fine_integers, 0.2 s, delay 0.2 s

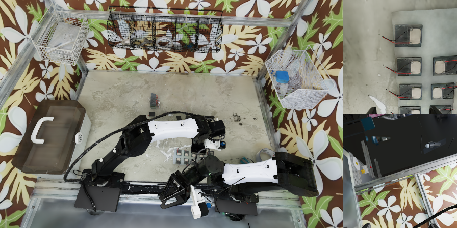R -96 4 274, -69 70 17, 30 7 95, 49. L 177 -130 65, 4 -10 -99, -100 6 -5, 45. Camera -169 -16 926, 52 3 -85, 9 -100 2
-9620,441,27372,4153,-15961,-16897,4912,17686,-13048,6518,21261,-22591,1535,4517

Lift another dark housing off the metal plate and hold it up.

-9658,350,27139,4112,-16001,-16813,4884,17662,-12731,6235,21366,-22600,1350,4493
